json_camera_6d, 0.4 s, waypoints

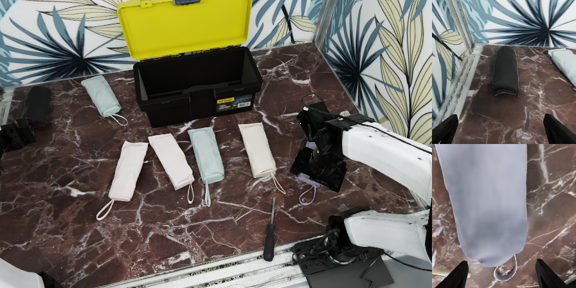R 250 89 751, 10 45 89, 88 37 -28, 73. L -535 -43 757, -24 -42 87, 96 -25 15, 93. Camera 722, 0 -56 -83
{"right": {"position": [0.250, 0.089, 0.751], "rotation": [0.457, -0.813, 0.359, 0.884, 0.372, -0.283], "gripper": 0.073}, "left": {"position": [-0.535, -0.043, 0.757], "rotation": [-0.153, -0.872, -0.466, 0.958, -0.246, 0.145], "gripper": 0.093}}

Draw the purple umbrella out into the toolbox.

{"right": {"position": [0.251, 0.093, 0.777], "rotation": [0.443, -0.826, 0.347, 0.892, 0.368, -0.262], "gripper": 0.073}, "left": {"position": [-0.535, -0.043, 0.757], "rotation": [-0.152, -0.871, -0.467, 0.958, -0.245, 0.146], "gripper": 0.094}}
